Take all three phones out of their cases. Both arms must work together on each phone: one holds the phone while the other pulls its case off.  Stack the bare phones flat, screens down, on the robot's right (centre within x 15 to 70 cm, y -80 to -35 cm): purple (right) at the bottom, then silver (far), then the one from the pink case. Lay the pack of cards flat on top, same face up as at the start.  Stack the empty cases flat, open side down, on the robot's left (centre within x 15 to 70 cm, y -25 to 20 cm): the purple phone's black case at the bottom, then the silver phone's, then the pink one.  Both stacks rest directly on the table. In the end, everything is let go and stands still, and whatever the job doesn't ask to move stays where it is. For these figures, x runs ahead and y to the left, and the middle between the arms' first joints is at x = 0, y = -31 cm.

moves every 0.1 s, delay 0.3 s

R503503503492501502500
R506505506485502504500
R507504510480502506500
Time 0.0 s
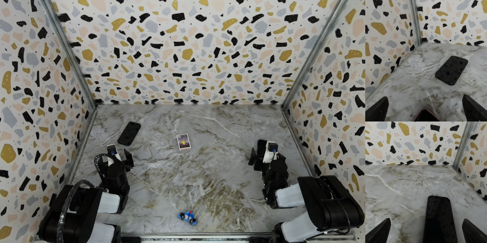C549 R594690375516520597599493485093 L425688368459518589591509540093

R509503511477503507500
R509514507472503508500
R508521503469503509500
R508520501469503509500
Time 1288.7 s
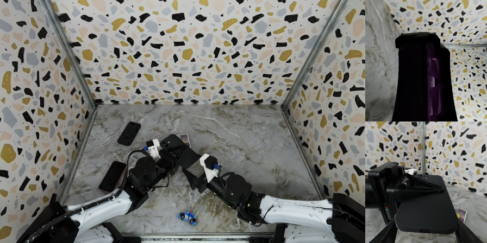C549 R507659340429502570570500571073 L503658356567503574502400502009

R498497501 L508498493500506500492
R498498501 L508498493500506500492
R498498501 L508498493500506500492
R498498501 L508498493500506500492
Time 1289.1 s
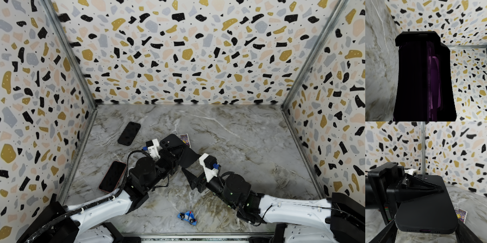C549 R507659341429502570570500571073 L502658357566503575501400502009

R498498501 L508499493500506500492
R498498501 L508498493500506500492
R498498501 L508498493500506500492
R498498501 L508498493500506500492
R498498501 L508498492501506500492
R498498501 L508498492501506500492
R500494499 L508498492501506500492
R502490497 L508498492500506500492
R504486495 L508499492500506500492
R505482494 L509499492500506500492
R507479493 L508499493501506501492
R509477493 L507501494501506502492
R507479494502501503490 L506503495501505503492
R506481496502501504490 L504504496501504503492
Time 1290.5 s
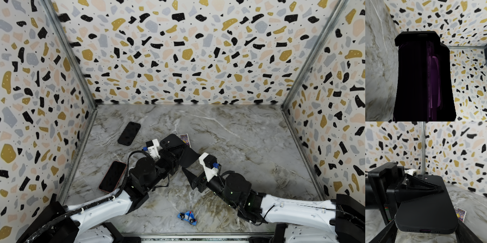C549 R507658340429504570570499571073 L503657356566501575499400503009

R504482498502501505490 L502505498500502504492
R504482498502500505490 L501505499500502504492
R504482498502500505490 L501505499500502504492
R503481498502500505490 L502505499500502503492
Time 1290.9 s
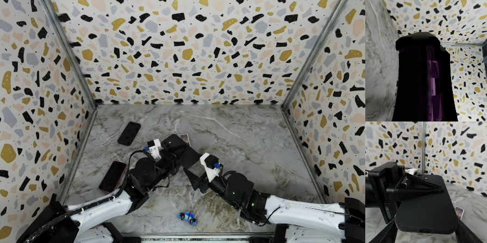C549 R508657339429506570570498571073 L504657355569500573498400502009

R502482498502500506490 L501505499499501503492
R501483499502500506490 L500506500
R501483500503500506490 L499507501
R501484500502500506490 L499508501
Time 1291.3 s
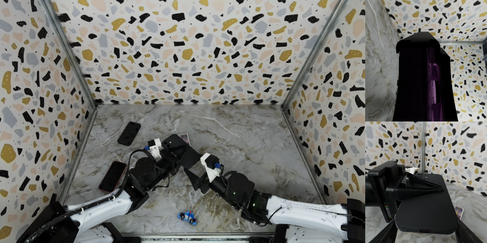C549 R509657339429506570570497571073 L505656355570500571499400501009

R500485500502500505490 L499508501
R500486499502500505490 L498508501
R500486500502500505490 L498508501
R500486500502500505490 L498508501
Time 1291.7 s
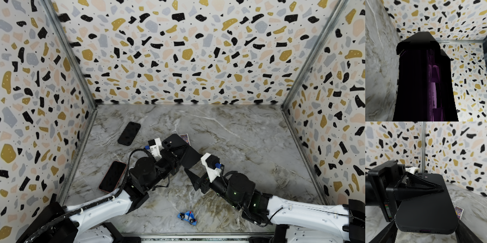C549 R509656339429506570570497571073 L505655355571499571499400500009

R500487500502500505490 L499508501
R500487500502500505490 L499508502
R500487500502500505490 L499508502
R500488500502500505490 L499508502
R500488500502500505490 L499508502
R500488500502500505490 L499509502
R500488500502500505490 L499509502
R500488500502500505490 L498509502498499502492
R500488500502500505490 L498509502498499502492
R499488500502500505490 L498509502498499502492
R499488500502500505490 L498509502498498502492
R500488500502500505490 L498509502498498502492
R500488500502500505490 L498509502498498502492
R500493500502500505490 L498509502498498502492
R499498500502500505490 L498509502498498502492
R500502500502500505490 L498509502498498502492
R500506500502500505490 L498509502498498502492
R500511500502500505490 L498509502498498502492
R500515500502500505490 L498509502498498502492
R500518501502501504490 L498509502497498501492
R500519500501500503490 L499508502497498500492
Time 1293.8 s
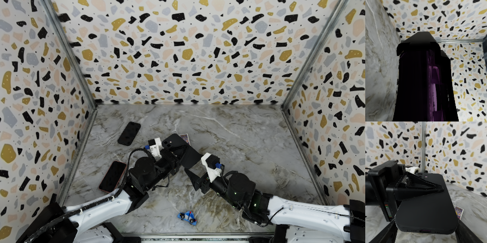C549 R509656339429506570570498571073 L505655354571499570499400500009

R501520500 L499507501497498499492
R501522500 L499507501496498499492
R501525500 L499506501496498498492
R501527500 L499506501496498498492
